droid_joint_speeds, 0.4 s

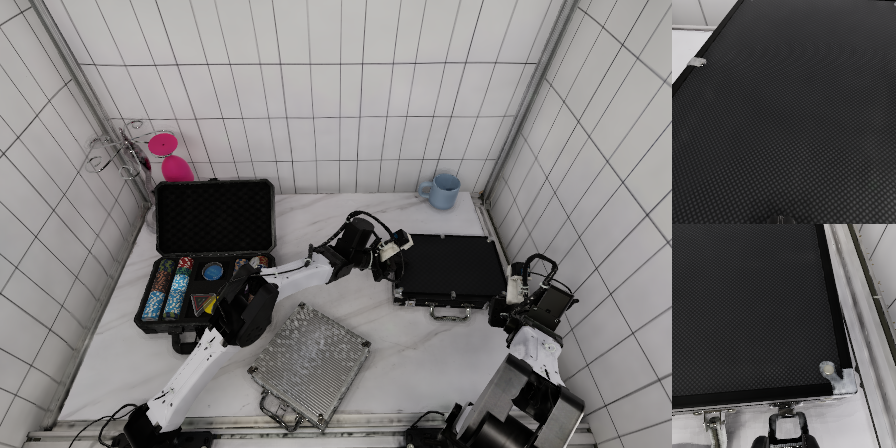R joints -40 72 32 -7 -24 -22, 285 -460 102, 72 -11 -68, -15 -99 -1, 16. L joints -46 153 123 0 31 18, 423 -246 76, 16 -89 -42, -99 -16 -4, 0. Camera -126 -59 881, 65 -1 -76, -1 -100 -1

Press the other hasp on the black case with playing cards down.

[0.05, 0.23, 0.04, 0.18, 0.00, 0.00, 0.81, 0.00, 0.00, 0.00, 0.00, 0.00, 0.00, 1.00]
